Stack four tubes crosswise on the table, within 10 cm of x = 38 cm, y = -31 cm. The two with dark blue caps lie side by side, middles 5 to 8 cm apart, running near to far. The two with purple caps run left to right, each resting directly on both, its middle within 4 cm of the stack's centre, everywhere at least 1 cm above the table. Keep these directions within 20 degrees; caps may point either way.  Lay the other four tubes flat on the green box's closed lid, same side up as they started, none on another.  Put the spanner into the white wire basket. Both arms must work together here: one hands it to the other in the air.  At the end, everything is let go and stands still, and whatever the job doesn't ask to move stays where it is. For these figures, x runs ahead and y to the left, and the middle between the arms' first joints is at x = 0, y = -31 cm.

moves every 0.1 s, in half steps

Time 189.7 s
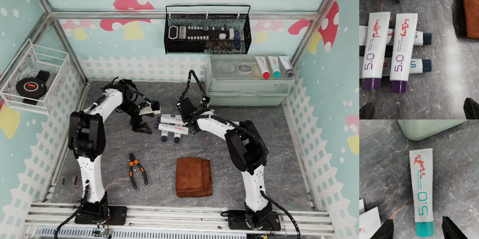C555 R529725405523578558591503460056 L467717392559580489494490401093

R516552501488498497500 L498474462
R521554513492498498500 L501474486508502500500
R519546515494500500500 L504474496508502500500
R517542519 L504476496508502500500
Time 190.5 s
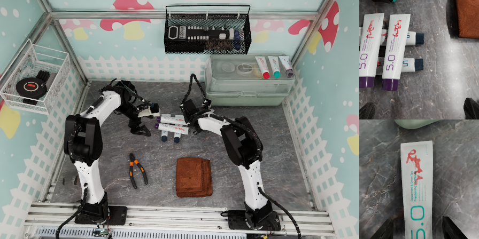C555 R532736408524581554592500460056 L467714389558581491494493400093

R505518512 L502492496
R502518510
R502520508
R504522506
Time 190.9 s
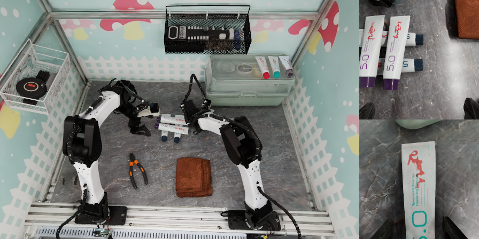C555 R532737410523580555592501460056 L467713389558581492494494400093

R504522504
R506522504
R506520502
R506518500
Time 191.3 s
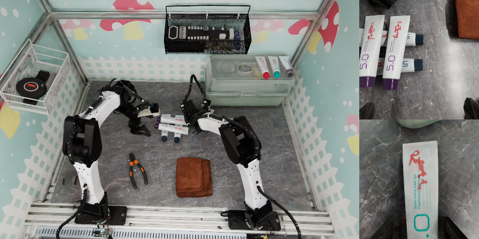C555 R532738410523580555592501460056 L467713389558581491494494400093

R506516500
R508516498
R508514498
R506512496
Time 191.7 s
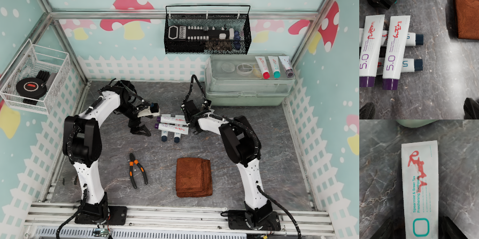C555 R533739411523580555592502460056 L467713389558581491494494400093

R504508496
R502508494
R502506494
R502506494
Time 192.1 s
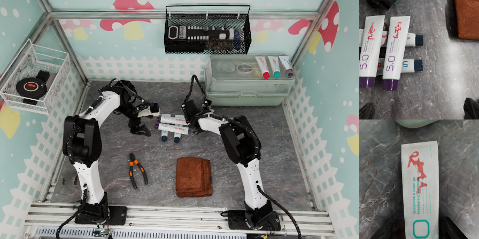C555 R533739411522580556592502460056 L467713389559581491494494400093

R502506494
R502506494
R504506494
R502506494
R502506494
R504506494
R502506494498500498465
R502506494498500498465
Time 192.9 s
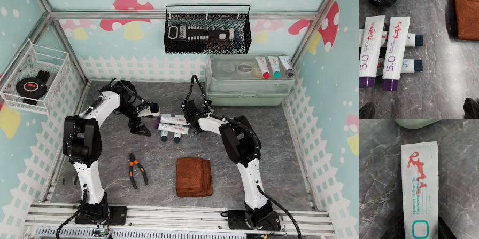C555 R533739411522580556592502460036 L467713389559581491494494400093

R502506494496500498481
R502504494496500498490
R502504496498500498490
R502504496498500498490
R504460496
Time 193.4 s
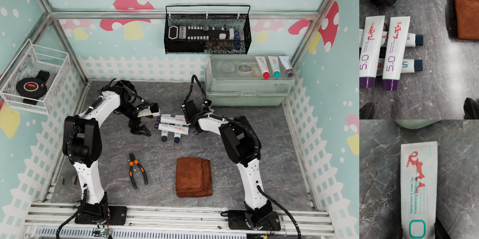C555 R533739411522580556592502460032 L467713389559581491494494400093

R508416496
R508418496
R502420504
R497426514510500506490
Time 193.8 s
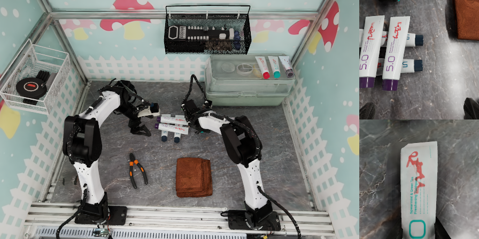C555 R534738407526583549592495460032 L467713389559581491494493400093

R491428524514500507490
R491428526516500509490
R489428527516500509490
R489434529518500509490
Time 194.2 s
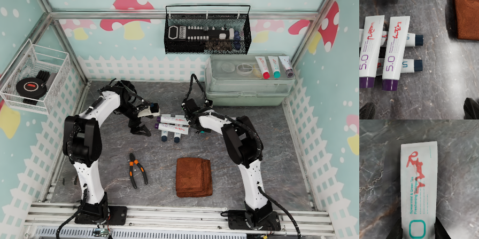C555 R535735407525584548592495461032 L467713389559581491494493400093

R489442531518502509490
R491460524516502505490
R495482518510502504490
R498498510
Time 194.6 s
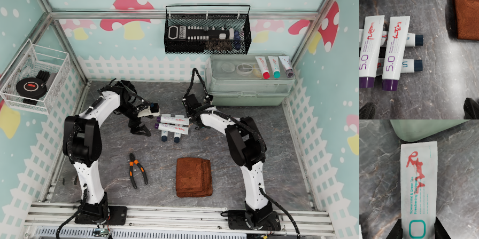C555 R534729409523582553592500461032 L467713389559581491494493400093

R500502506
R500504504
R502504502
R502504502
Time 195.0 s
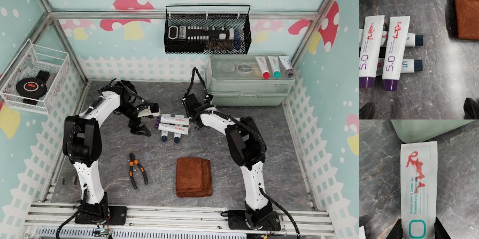C555 R533728410522581554592501461032 L467713389559581491494493400093

R504506500
R502506498
R502506498
R502506498
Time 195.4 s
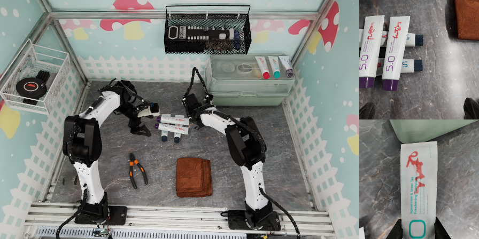C555 R533728410523581555592501460032 L467713389559581491494493400093

R502506498
R500506498
R511466487508492498490
R523424477518484497490
R549388468528476497490
R565354477538472498490
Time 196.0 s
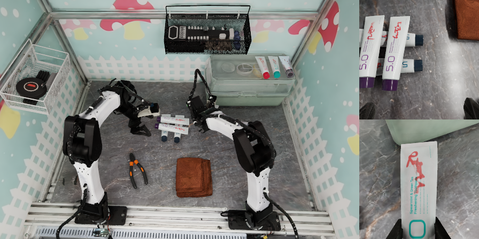C555 R539721405521577560594502466032 L467713389559581491494493400093

R582352492542470498490
R588370496538466496490
R588394504528462495490
R583406512522458493490
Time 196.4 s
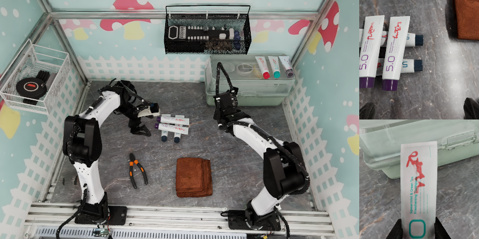C555 R558700404516564575597506474032 L467713389559581491494493400093

R574410537518458493490
R566414551516456493490
R545426564510458494490
R525428573510460496490
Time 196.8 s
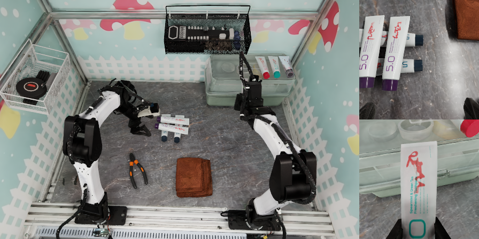C555 R575686411511558581599504484032 L467713389559581491494493400093

R511450572504462498490
R498484548498468498490
R496494548494470498490
R505488558494474500490
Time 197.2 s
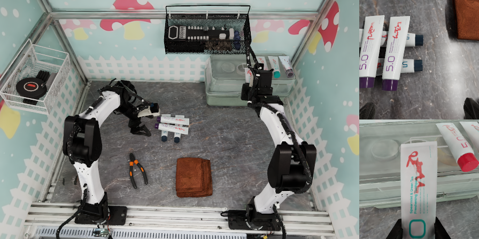C555 R580681421505557582600501493032 L467713389559581491494493400093

R513476573496474500490
R507482556498478500490
R503494554494478500490
R499502560492478502490
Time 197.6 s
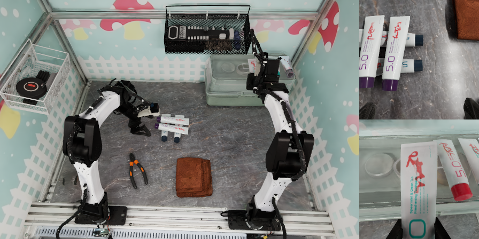C555 R585676431502558581600500497032 L467713389559581491494493400093

R506500580492478502490
R505508558492480502490
R499522554490482502490
R491532558490480502490
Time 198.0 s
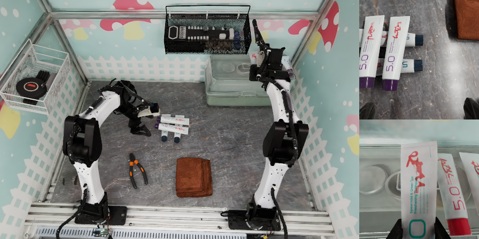C555 R589676443500560580600499501032 L467713389559581491494493400093

R487528557492482502490
R484542549492484504490
R482550537492486504490
R481546527496488504490
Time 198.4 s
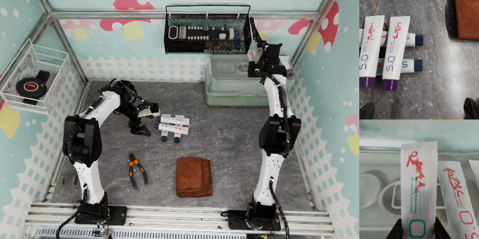C555 R589681451498562578600499503032 L467713389559581491494493400093

R481546517498488504490
R480544509500488504490
R480544509502488504490
R480540507500488504490
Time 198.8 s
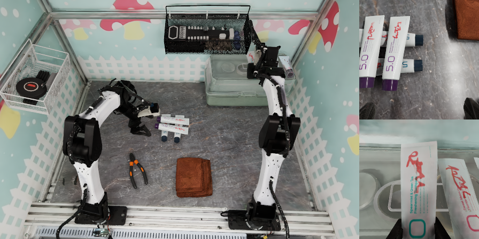C555 R589683452498561579600499503032 L467713389559581491494493400093

R480540507498488504490
R480542505494488504518
R480542503494488504518
R480540501494488504513
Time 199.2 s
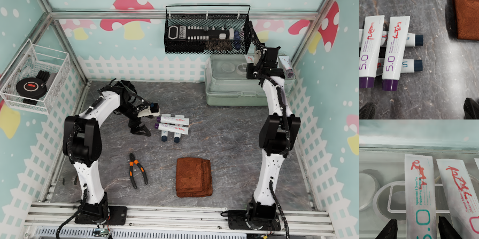C555 R589685452498561579600499504048 L467713389559581491494493400093

R480536503494488504500
R482526503496490504500
R486524501496492504500
R490524500496496502500
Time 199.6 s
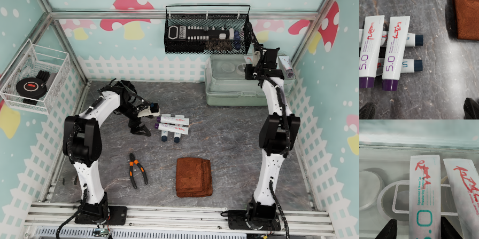C555 R588685453494560580600500508048 L467713389559581491494493400093

R494524498494498502500
R497480480500500500500
R500434464506500500500
R499404438512500497500
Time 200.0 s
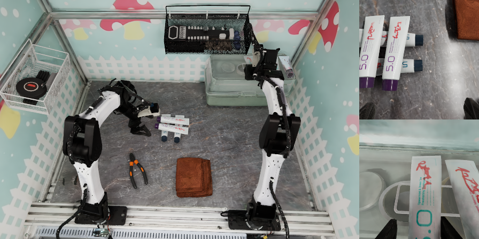C555 R587685452493559580600501509048 L467713389559581491494493400093

R498374412516500497500
R501376428520502497500
R504380460524502497500
R507402484522502497500
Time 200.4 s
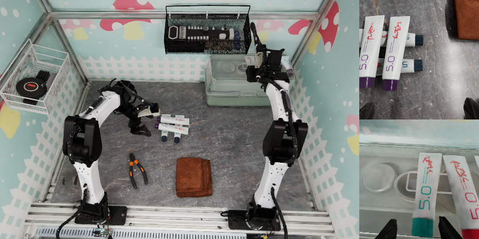C555 R586678443492558581600500510048 L467713389559581491494493400093

R510430492516504497500
R510436494514504497500
R510436494514504497500
R510438494514504497500
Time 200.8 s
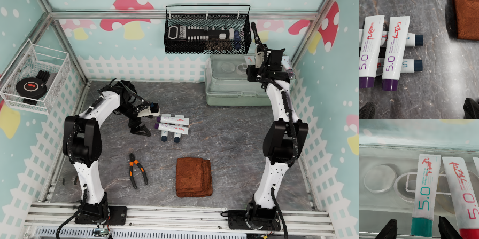C555 R586677443492558581600500510048 L467713389559581491494493400093

R508440494514504497500
R504448496512502497500
R502464500510502500500
R502486504
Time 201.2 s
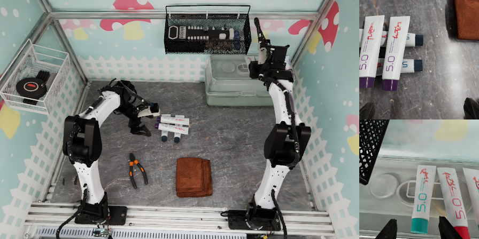C555 R586669442492553585600499510048 L467713389559581491494493400093

R502504504
R502510504
R500510502
R500512502
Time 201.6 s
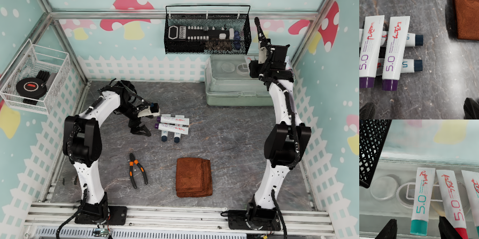C555 R586668442493552585600499509048 L467713389559581491494493400093

R500512502
R500512502
R500512500
R500512500
R500512500
R500512500
R499498484496500500506
R499484468496500500506
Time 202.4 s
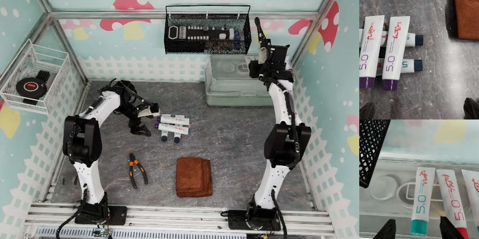C555 R587669442493552585600499509052 L467713389559581491494493400093

R496476460498500500540
R496468454500500500540
R496462458502500498523
R496466464
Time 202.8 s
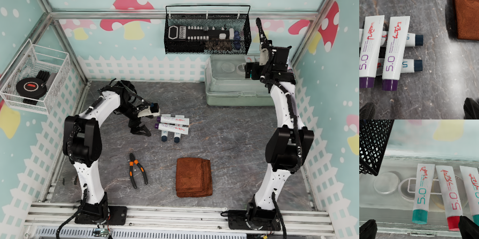C555 R586666437493552585600499509094 L467713389559581491494493400093

R497476470
R497486470
R497488470
R497486472
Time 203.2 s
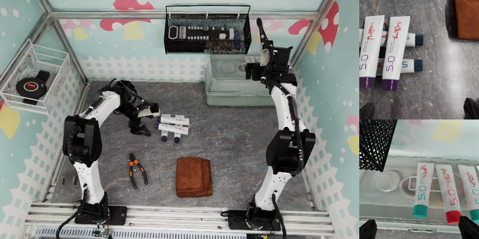C555 R586665435493552585600499509094 L467713389559581491494493400093

R499482476
R499484480
R499488484
R497490484
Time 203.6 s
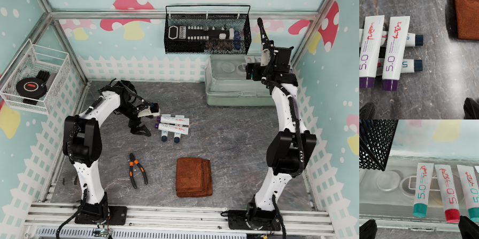C555 R586664434493552585600499508094 L467713389559581491494493400093

R497490486
R497490486
R497490488
R498492490
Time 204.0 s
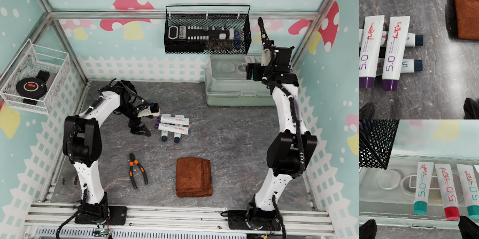C555 R586663433493553585600499508094 L467714389559581491494493400093

R498496494
hold
R500504502
R500504502
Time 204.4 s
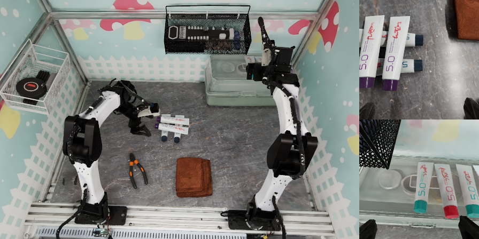C555 R586662432493553585600499509094 L467714389559581491494493400093

R500504502
R500504502
R500502502
R500502502
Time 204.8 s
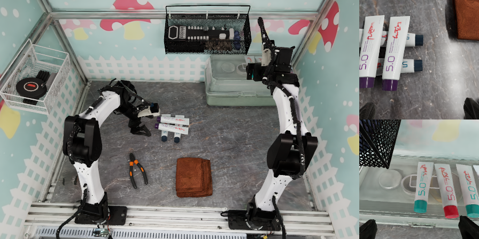C555 R586663432493553585600499509094 L467714389559581491494493400093

hold
hold
hold
hold
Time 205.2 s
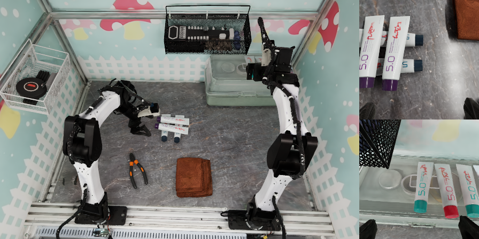C555 R586663432493553585600499509094 L467714389559581491494493400093

hold
hold
hold
hold
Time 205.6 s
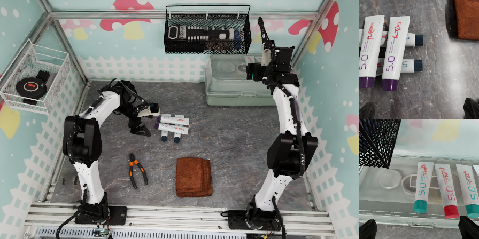C555 R586663432493553585600499509094 L467714389559581491494493400093

done
